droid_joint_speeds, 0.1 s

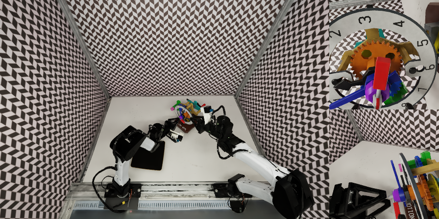R joints 24 65 37 15 -19 10, 327 -100 241, 72 66 -22, 61 -75 -26, 21. L joints -36 112 41 70 11 98, 381 -12 137, 68 -74 -4, 7 11 -99, 41. Camera -120 56 881, 63 1 -78, 0 -100 -2

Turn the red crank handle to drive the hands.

[-0.03, -0.01, 0.14, -0.18, -0.04, 0.13, 0.78, 0.03, -0.11, -0.10, -0.05, 0.02, -0.09, 0.55]
